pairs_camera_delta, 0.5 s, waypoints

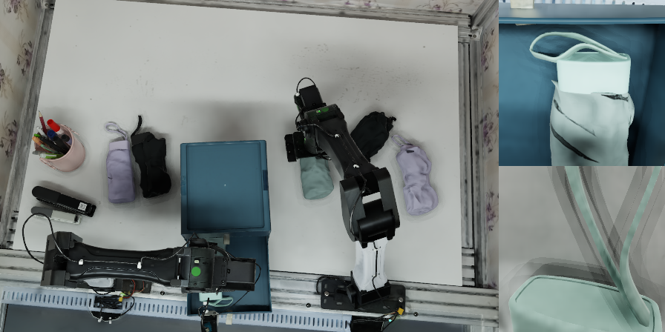R 157 -32 1490, 0 27 96, 99 -11 3, 87. L -80 237 1258, 3 25 97, -100 6 2, 62. Camera 1455, 0 -26 -97

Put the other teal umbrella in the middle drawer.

R: position x=+1 y=+4 z=+11 rotation rx=-0.1 ry=-0.3 rz=-0.4 grip=-40 | L: position x=-6 y=-40 z=-53 rotation rx=-2.7 ry=+3.5 rz=-15.4 grip=-40
